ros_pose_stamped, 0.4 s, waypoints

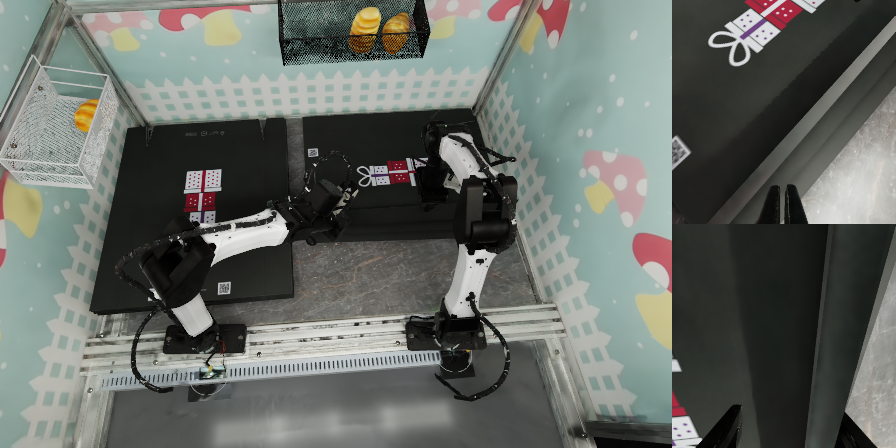R 365 -283 76, -10 1 -100, -99 -6 10, 54. L 297 -41 104, 47 -47 -75, -71 -71 0, 0. Camera -166 -7 965, 46 -2 -89, -2 -100 1
right_pose: {position: {x: 0.3650, y: -0.2829, z: 0.0758}, orientation: {x: 0.728, y: -0.683, z: -0.039, w: 0.030}}
right_gripper: {position: 0.0544}
left_pose: {position: {x: 0.2972, y: -0.0411, z: 0.1036}, orientation: {x: 0.864, y: -0.358, z: 0.327, w: 0.135}}
left_gripper: {position: 0.0000}

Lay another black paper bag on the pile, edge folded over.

right_pose: {position: {x: 0.4008, y: -0.2814, z: 0.0581}, orientation: {x: 0.733, y: -0.680, z: 0.008, w: -0.014}}
right_gripper: {position: 0.0555}
left_pose: {position: {x: 0.3254, y: -0.0448, z: 0.0830}, orientation: {x: 0.885, y: -0.370, z: 0.261, w: 0.110}}
left_gripper: {position: 0.0004}
